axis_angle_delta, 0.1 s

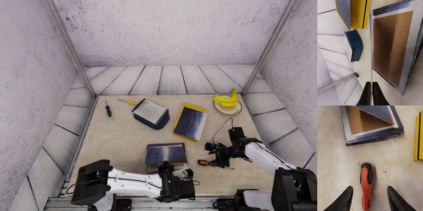R 213 -198 68, 11 60 -79, 98 -18 0, 54. L 163 38 126, 84 1 -54, -54 -1 -84, 1. Camera -130 58 880, 66 1 -75, 0 -100 -2

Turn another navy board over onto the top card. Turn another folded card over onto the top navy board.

right gripper: 5.6
left position: 0.0 0.1 -0.1; rotation: 0.62 0.40 0.67 0.5; gripper: 0.0
